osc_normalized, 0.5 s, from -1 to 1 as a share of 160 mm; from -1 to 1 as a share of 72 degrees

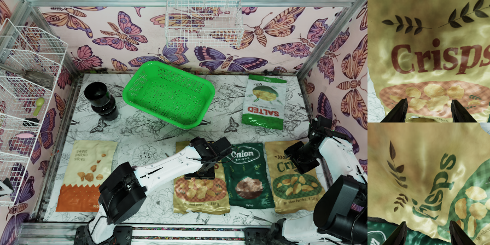R 264 -405 66, -1 1 -100, -89 -46 0, 54. L 218 -36 65, -1 0 -100, 0 -100 0, 53. Camera 19 14 897, 45 1 -89, 1 -100 0

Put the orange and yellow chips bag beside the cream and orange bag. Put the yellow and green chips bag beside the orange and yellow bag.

[-0.011, -0.009, -0.095, 0.004, -0.001, -0.011, -0.14, -0.023, 0.000, -0.083, 0.000, 0.000, 0.000, -0.14]
